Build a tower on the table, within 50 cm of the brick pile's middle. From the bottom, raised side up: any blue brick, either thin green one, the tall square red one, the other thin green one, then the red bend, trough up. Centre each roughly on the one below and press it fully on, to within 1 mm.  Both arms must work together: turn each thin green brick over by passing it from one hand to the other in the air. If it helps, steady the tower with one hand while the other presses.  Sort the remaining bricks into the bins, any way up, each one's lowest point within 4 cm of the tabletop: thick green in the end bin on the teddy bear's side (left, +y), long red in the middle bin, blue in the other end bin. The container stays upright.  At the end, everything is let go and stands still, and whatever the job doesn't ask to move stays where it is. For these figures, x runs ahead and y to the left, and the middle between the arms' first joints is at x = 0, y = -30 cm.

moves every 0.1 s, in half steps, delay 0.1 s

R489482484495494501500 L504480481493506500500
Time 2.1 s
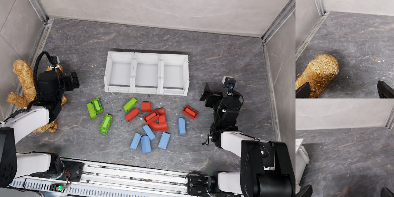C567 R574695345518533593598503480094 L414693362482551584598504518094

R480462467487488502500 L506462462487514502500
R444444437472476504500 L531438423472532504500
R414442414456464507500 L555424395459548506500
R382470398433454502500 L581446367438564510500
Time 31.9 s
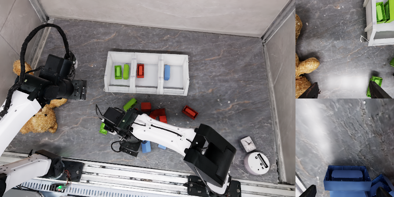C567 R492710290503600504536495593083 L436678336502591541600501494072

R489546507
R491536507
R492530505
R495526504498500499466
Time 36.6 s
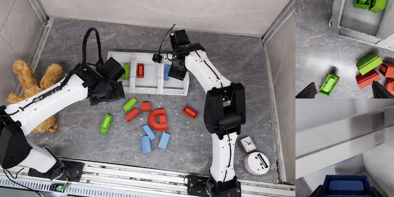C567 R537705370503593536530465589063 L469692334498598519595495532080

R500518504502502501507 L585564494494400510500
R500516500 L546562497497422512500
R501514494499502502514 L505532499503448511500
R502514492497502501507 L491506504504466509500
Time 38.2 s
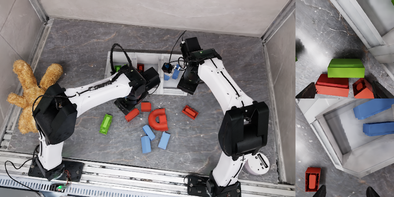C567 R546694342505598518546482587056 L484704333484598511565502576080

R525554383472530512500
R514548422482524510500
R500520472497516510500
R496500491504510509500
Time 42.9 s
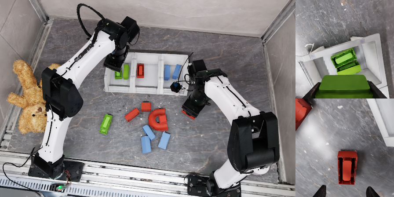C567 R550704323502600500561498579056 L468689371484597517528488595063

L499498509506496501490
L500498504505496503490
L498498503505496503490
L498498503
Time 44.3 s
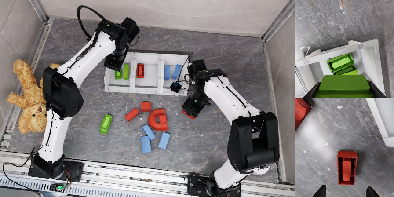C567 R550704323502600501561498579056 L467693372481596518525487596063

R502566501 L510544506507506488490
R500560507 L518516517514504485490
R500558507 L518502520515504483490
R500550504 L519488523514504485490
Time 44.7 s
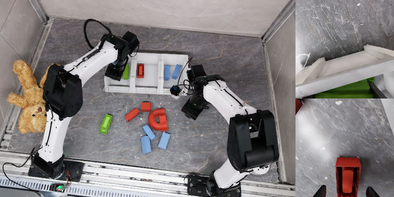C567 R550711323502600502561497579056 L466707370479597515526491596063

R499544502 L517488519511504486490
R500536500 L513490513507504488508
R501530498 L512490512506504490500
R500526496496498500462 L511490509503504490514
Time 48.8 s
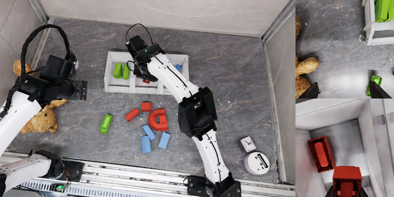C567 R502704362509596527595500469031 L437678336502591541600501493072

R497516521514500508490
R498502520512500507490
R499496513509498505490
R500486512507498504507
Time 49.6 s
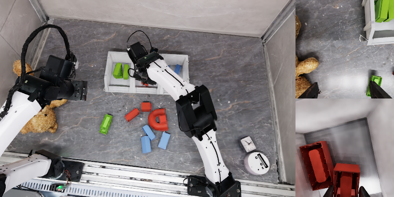C567 R501711364506594532595504469038 L437678336502591541600501493072

R507450500
R504422498
R503394499
R519378479502494501500 L522510494495506501500
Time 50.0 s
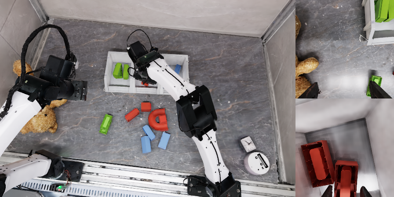C567 R500708365506595532595504469039 L437678336502591541600501493072

R542376453498488496500 L544520489492512502500
R575396409492478493500 L584536480483528506494
R598416386491472492500 L610550475475540511494
R609450371488464493500 L628554471470552515483
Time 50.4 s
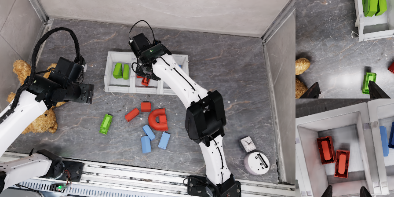C567 R506692358506594533597503475039 L445682333504593536598502483068

R600466378490460497500 L636544474469560517486
R591482382492456498500 L639540473469564517488
R585490383493454500500 L637546469468568518495
R582488388495456501500 L624560467470564519500
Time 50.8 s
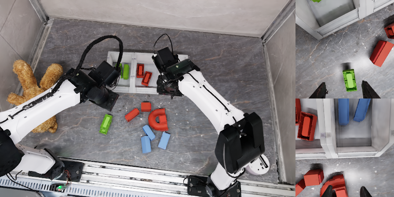C567 R525688336507596527599495491039 L469691329504598519588505453050

R580486392496460502500 L612570464470560519500
R561484413498468503500 L579564472476546516500
R543486430499474506500 L553556480483534513500
R518492457497480505500 L523532488490520508500
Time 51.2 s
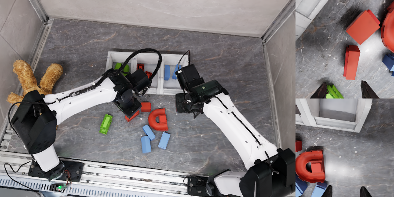C567 R539686320504596527600494506039 L487702324499600505571504430049

R506498471495486504500 L510514494494512506500
R497502482494490503500 L504504500496508502500
R499502483494494503500 L502502501496506502500
R499502483495496504500 L503502499496506502500
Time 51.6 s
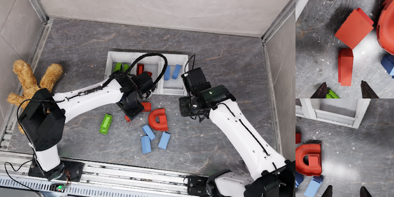C567 R541686318502596528599494511039 L488705323498600503568504427049

R497502485494496506500 L503504499496504502500
R499502486495498504500 L501504498
R499498490 L499506497
R499498495 L498504496
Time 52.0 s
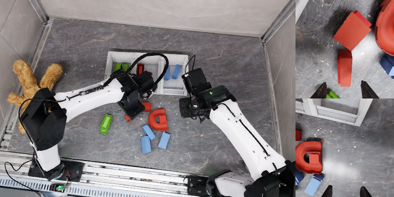C567 R541686316501597526599496513039 L489705324497600502567503426049

hold
hold
hold
hold
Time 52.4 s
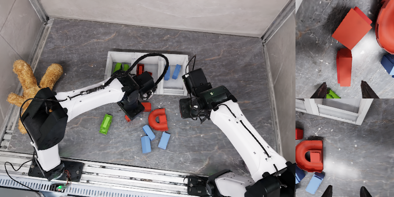C567 R541686316500597525599496513039 L489705323497600501566503425049

L499518502
L498536503
L498554503
L496566500
L497562501
L501550503
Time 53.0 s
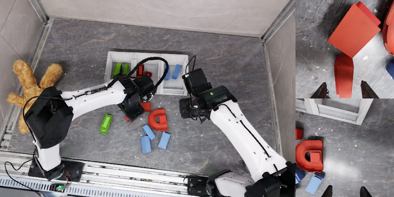C567 R541686316500597525599496513039 L488712323496600501566503425049

L502536504
L501530503
L499524502
L497520501
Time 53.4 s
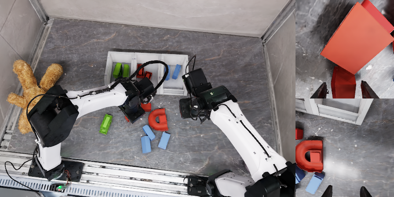C567 R541686316500597525599496513039 L489716323497600501566503425049

L496514500500500500462
L494510499499500502462
L492508498499500502480
L492506498499500502489
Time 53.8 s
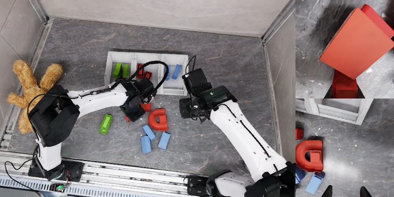C567 R541686316500597525599496513039 L490717324497600502566503425023

L492486498499500502489
L492466498499500502489
L497426510503490499490
L502388524508480495490
L514368562515454490490
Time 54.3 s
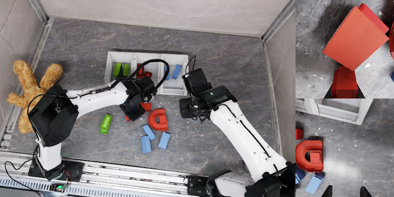C567 R541686316500597525599497513039 L490713324496600501566503425023

L518360592520430486490
L521380622523410481490
L518416634522398483490
L518470638514400488490
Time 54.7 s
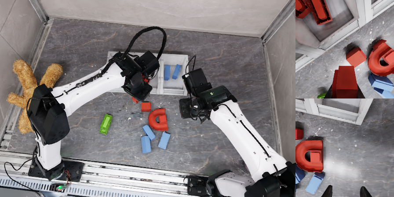C567 R541686316500597525599497513039 L497689340508599513585500448023

L520500642510404487490
L513518615509424489490
L504526588508440491490
L491518546506462497490
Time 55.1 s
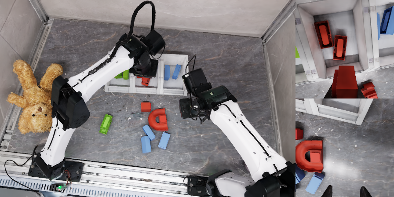C567 R541686316500597525599497513039 L502689360509597521599494486023

L494506529505476499490
L494498522507484500490
L495496520507488500490
L492500518506490501490
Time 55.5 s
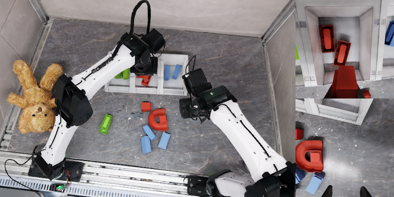C567 R541686316500597525599497513039 L502690363508597521600493496023

L493500517506492501490
L494500515506494501490
L495502513
L497502510
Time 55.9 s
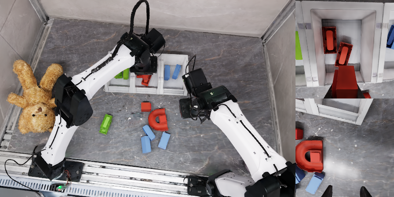C567 R541686316500597525599497513039 L501690364506597523600494499023

L497502505
L500504500
L501504498
L500504496
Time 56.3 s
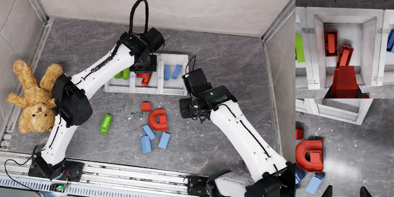C567 R541686316500597525599497513039 L501690365506597525600493500023

L499504495
L499504495
L500502496
hold
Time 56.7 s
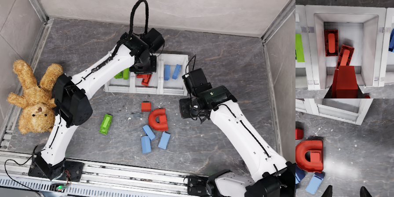C567 R541686316500597525599497513039 L501691365506597524600494500023

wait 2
R477510488495512504500 L505518499506500506490
R451518480492526509500 L507542500513500510490
R416530465482558515519 L506562501515500514490
R395538454473586519519 L510562503517498510490
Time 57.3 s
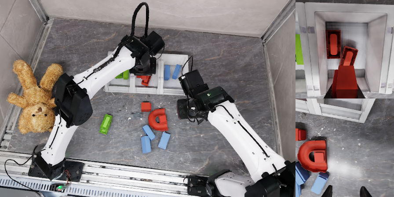C567 R536686314499597524600499507042 L499696365501597525600498500023

R390538454468610518530 L514536511520498502490
R390526458469626517520 L516526516515498497490
R393530460475632511512 L511512516512498495490
R395542457475634504500 L512502514510498494490
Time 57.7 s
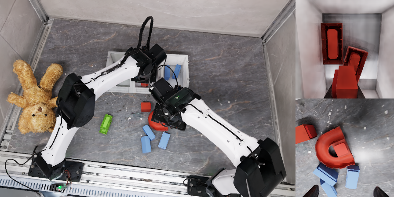C567 R518693308499600508593503463076 L500706364497596529600503500023

R422552463479612499500 L507502509508498498508
R445554475484590495500 L504500505
R473532491492560498500 L503496502505500499514
R482514503498536499500 L503496499503500499508
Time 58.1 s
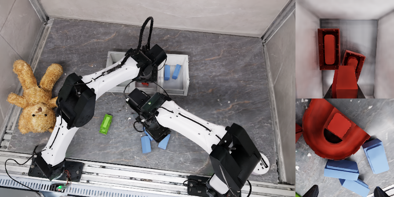C567 R506702302502600496564495423077 L501707366499595532600501500025

R489500507502518501500 L501478498
R492496509502510501500 L503458499
R493498508 L504430500
R493498508 L506402501
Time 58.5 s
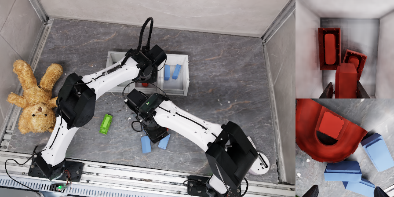C567 R505703303502600495555495417077 L500706366498595531600502500032

R495498504 L472396477503504499500
L431406448496510502500
L386430407491520507500
L373432392492530502500
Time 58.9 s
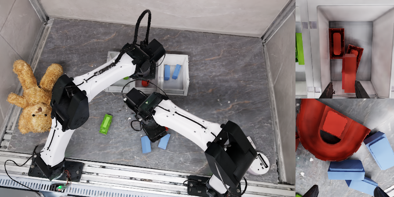C567 R504703304501600496554496416077 L496696361498595531600503498032

L368442394495534497500
L377454402497538494500
L385468404498540492500
L389476402498540492500
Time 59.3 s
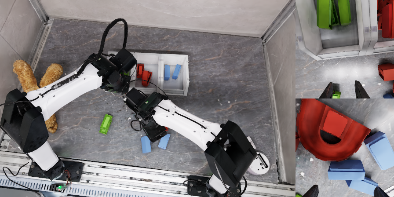C567 R504703304501600496554496416077 L472690343498597524599506485032

L413476419500534493500
L437474437501528491500
L472480465501520494500
L489490479499514495500
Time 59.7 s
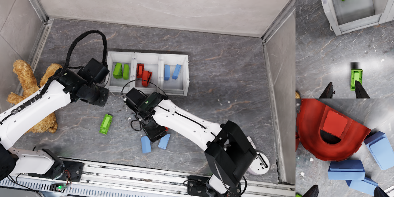C567 R504703304501600496554496416077 L457687331503597524596504473032

L500494488498510496500
L501494491498508496500
L501494491499506497500
L500494493
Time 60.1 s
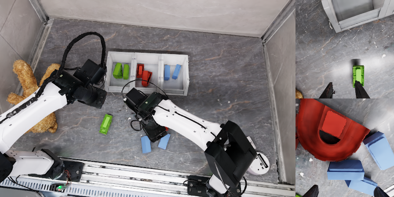C567 R504703304501600495554495416077 L456687330504597524595503469032

L501494494
L500494496
L499494497
hold
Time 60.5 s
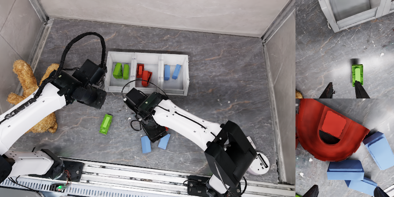C567 R504703303501600495554495416077 L456686329506597524595502468032

hold
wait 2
R501520503
R502538504503498499500
R501556505
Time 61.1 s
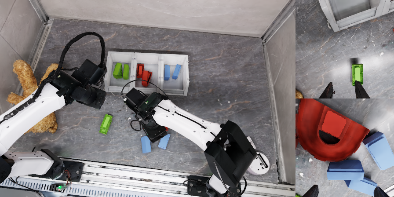C567 R504703304502600495554495416077 L456686329506597524595502468032

R502566504
R499558506
R495546509
R492534509504498505500
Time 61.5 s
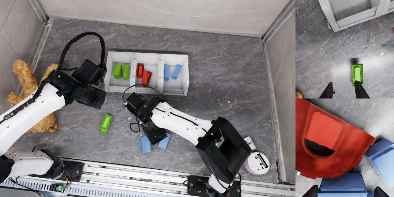C567 R505712303504600495554493416077 L456686329506597524595502468032

R495528509
R498522503
R502516501
R502510501502498501473
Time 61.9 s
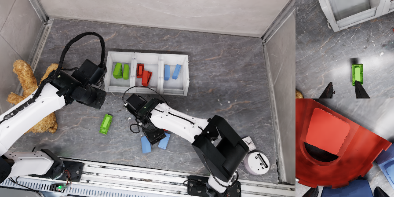C567 R504714304502600496554495416077 L456686329506597524595502468032

R503508499500498500473
R503506499500500500484
R503504499500500500487
R503484499500500500487
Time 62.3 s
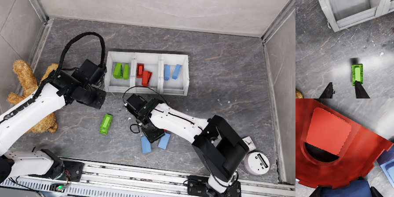C567 R504715304502600496554496416063 L456686329506597524595502468032

R503464499500500500487
R514430520502504501490
R523398544503508502490
R541386584509518505490
R563390614509528505490
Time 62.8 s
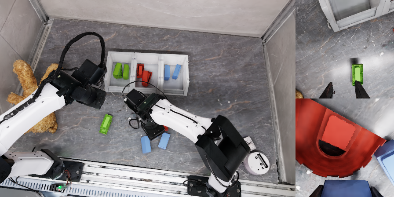C567 R505708308502600496552496415063 L456686329506597524595502468032

R579410626508536502490
R582426628508538502490
R578450627505540499490
R576464626504542498490
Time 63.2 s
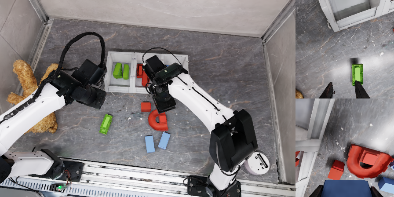C567 R515692332496600505533506406063 L456686329506597524595502468032

R574468630505542499490
R575468633507544500490
R576478631507542500490
R574488630505538499490
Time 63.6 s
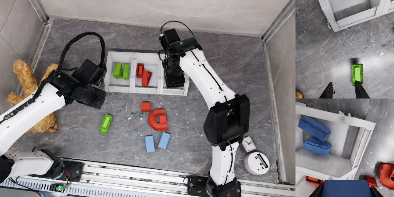C567 R527688356497599511512511401063 L456686329506597524595502468032

R562506595501530498490
R547518565498522499490
R530516520494514499490
R517504503496508500490
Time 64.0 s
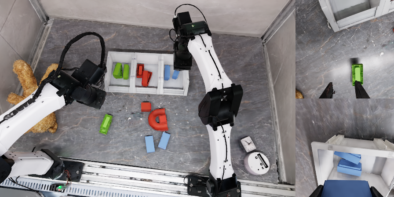C567 R536689374499599515497515401063 L456686329506597524595502468032

R506494494
R504492498
R503492499
R504492500
